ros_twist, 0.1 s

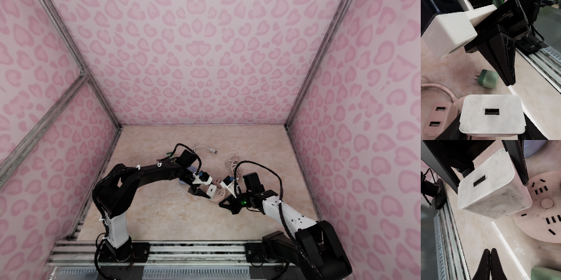R 177 -108 83, 5 82 -58, 68 -45 -58, 0. L 230 -56 102, -38 -82 -42, -91 42 0, 54. Camera -114 -64 891, 64 1 -77, 0 -100 -1

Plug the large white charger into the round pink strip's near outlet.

right_twist: {linear: {x: 0.000, y: 0.000, z: 0.000}, angular: {x: 0.00, y: 0.00, z: 0.00}}
right_gripper: {position: 0.000}
left_twist: {linear: {x: 0.000, y: -0.002, z: 0.003}, angular: {x: -0.01, y: -0.02, z: 0.00}}
left_gripper: {position: 0.013}
